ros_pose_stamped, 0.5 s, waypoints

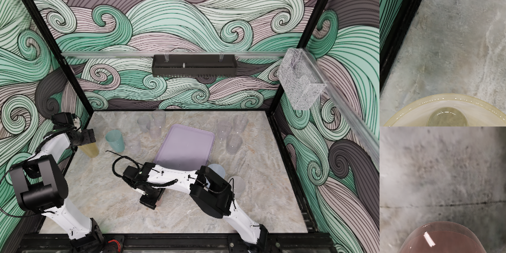R 173 97 27, 2 2 -100, 91 -41 1, 63. L 429 465 125, 55 20 -81, 34 -94 0, 82. Camera -129 -58 877, 65 0 -76, 0 -100 -1
right_pose: {position: {x: 0.1727, y: 0.0973, z: 0.0266}, orientation: {x: -0.839, y: -0.544, z: -0.011, w: 0.003}}
right_gripper: {position: 0.0633}
left_pose: {position: {x: 0.4286, y: 0.4645, z: 0.1248}, orientation: {x: -0.937, y: -0.167, z: -0.303, w: 0.054}}
left_gripper: {position: 0.0824}

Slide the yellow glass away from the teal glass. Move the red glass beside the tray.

right_pose: {position: {x: 0.1723, y: 0.0964, z: 0.0265}, orientation: {x: -0.840, y: -0.543, z: -0.009, w: 0.002}}
right_gripper: {position: 0.0968}
left_pose: {position: {x: 0.4295, y: 0.4643, z: 0.1254}, orientation: {x: -0.937, y: -0.168, z: -0.302, w: 0.052}}
left_gripper: {position: 0.0968}
